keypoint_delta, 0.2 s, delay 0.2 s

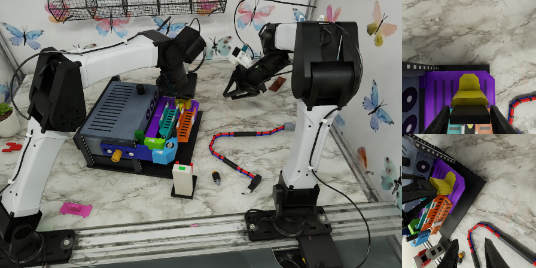R 84 542 678, -65 75 10, 72 58 38, 34. L -63 551 692, 7 88 47, 98 2 -17, 51. Camera 685, -1 72 69, 100 1 0

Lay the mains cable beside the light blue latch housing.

R528512506541541493533511514 L496462481496497503504498500
